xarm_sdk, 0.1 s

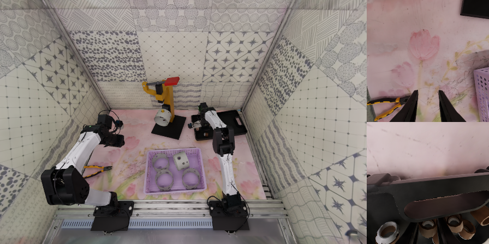R 525 -215 24, 20 -2 -98, 97 12 20, 27. L 318 316 154, 32 -6 -95, -14 -99 1, 32. Camera -118 -60 895, 63 -1 -78, 0 -100 1
right.set_servo_cartesian([525.3, -215.5, 24.3, 168.4, 2.4, 96.8])
right.set_gripper_position(250)
left.set_servo_cartesian([318.2, 315.7, 154.3, 179.3, -18.7, -8.1])
left.set_gripper_position(299)

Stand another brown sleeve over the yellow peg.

right.set_servo_cartesian([514.7, -192.8, 80.4, 163.0, -5.7, 93.7])
right.set_gripper_position(0)
left.set_servo_cartesian([318.2, 315.7, 154.3, 179.2, -18.6, -8.0])
left.set_gripper_position(297)
